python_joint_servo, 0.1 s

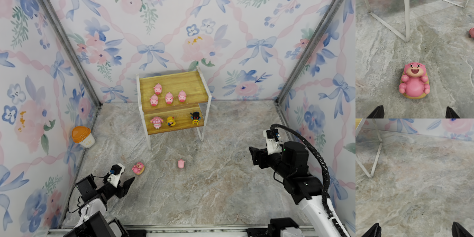R joints 3 47 40 -24 -7 -4, 297 -267 214, 83 17 -53, 20 -98 0, 71. L joints 37 65 12 -1 59 51, 245 305 67, 75 -51 -43, -57 -82 -1, 64. Camera -79 63 907, 61 1 -79, -1 -100 -2
right.servo_j([0.058, 0.829, 0.702, -0.427, -0.122, -0.072])
right.gripper.move(0.071)
left.servo_j([0.650, 1.134, 0.207, -0.016, 1.029, 0.885])
left.gripper.move(0.064)

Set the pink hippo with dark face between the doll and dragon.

right.gripper.move(0.070)
left.servo_j([0.573, 1.237, 0.166, 0.361, 0.955, 0.717])
